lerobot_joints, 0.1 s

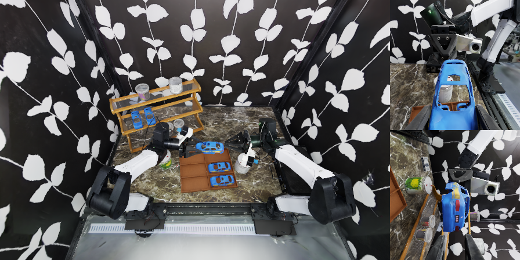R joints 16 73 46 -7 -78 -118, 234 -79 263, -5 99 -11, 7 12 99, 23. L joints -21 75 37 25 74 8, 224 48 252, -9 -99 -6, -99 9 7, 50. Camera -158 75 873, 61 0 -79, 1 -100 1
{"right_j1.pos": 15.6, "right_j2.pos": 73.1, "right_j3.pos": 46.4, "right_j4.pos": -7.0, "right_j5.pos": -78.2, "right_j6.pos": -118.0, "right_grip.pos": 25, "left_j1.pos": -20.8, "left_j2.pos": 75.2, "left_j3.pos": 37.2, "left_j4.pos": 25.4, "left_j5.pos": 74.5, "left_j6.pos": 8.2, "left_grip.pos": 53}

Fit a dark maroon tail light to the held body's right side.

{"right_j1.pos": 14.5, "right_j2.pos": 72.6, "right_j3.pos": 45.9, "right_j4.pos": -8.1, "right_j5.pos": -79.8, "right_j6.pos": -119.2, "right_grip.pos": 26, "left_j1.pos": -20.8, "left_j2.pos": 75.2, "left_j3.pos": 37.2, "left_j4.pos": 25.4, "left_j5.pos": 74.5, "left_j6.pos": 8.2, "left_grip.pos": 7}
